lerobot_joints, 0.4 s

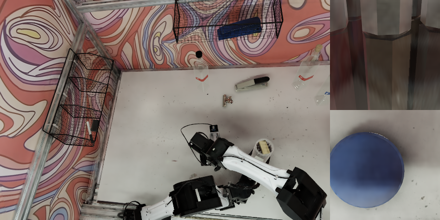R joints 56 114 90 -57 13 48, 262 19 89, 27 0 -96, 12 -99 4, 85. L joints -71 136 57 79 -44 1, 272 -144 82, 89 -46 -1, -46 -89 -1, 60. Camera -7 2 1064, 43 23 -88, 10 -97 -21
{"right_j1.pos": 56.5, "right_j2.pos": 114.3, "right_j3.pos": 90.0, "right_j4.pos": -56.8, "right_j5.pos": 13.3, "right_j6.pos": 48.0, "right_grip.pos": 92, "left_j1.pos": -71.2, "left_j2.pos": 136.1, "left_j3.pos": 56.7, "left_j4.pos": 79.3, "left_j5.pos": -44.1, "left_j6.pos": 0.9, "left_grip.pos": 64}

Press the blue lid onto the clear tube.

{"right_j1.pos": 57.1, "right_j2.pos": 114.4, "right_j3.pos": 90.1, "right_j4.pos": -55.0, "right_j5.pos": 12.8, "right_j6.pos": 48.2, "right_grip.pos": 92, "left_j1.pos": -71.3, "left_j2.pos": 137.7, "left_j3.pos": 56.2, "left_j4.pos": 75.4, "left_j5.pos": -44.7, "left_j6.pos": 0.8, "left_grip.pos": 48}
